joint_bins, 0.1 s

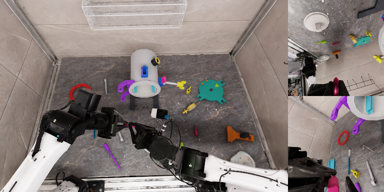R joints 71 76 51 6 28 66, 210 59 252, 71 63 -31, 17 -58 -80, 31. L joints -25 71 71 -61 33 -109, 220 96 243, 12 -68 -73, 95 -14 29, 6. Camera 33 30 838, 45 -2 -89, -4 -100 0

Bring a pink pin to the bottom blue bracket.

128 128 128 128 128 128 84 128 128 128 128 128 128 0
